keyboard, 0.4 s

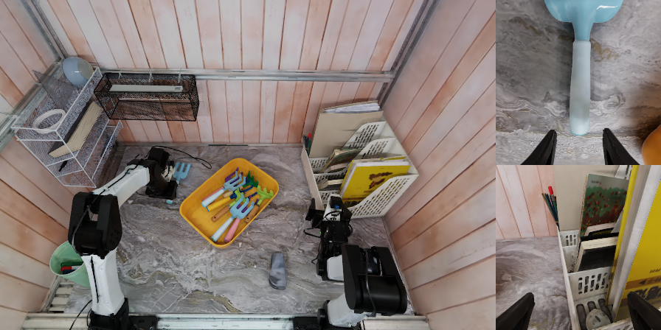R 274 806 449, 15 15 98, 99 -1 -15, 89. L -316 885 527, 2 98 19, 99 1 -15, 44. Camera 933, 0 79 61, 100 0 0

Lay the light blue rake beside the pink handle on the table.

L> d76 r26 s69 k1 e14 j1
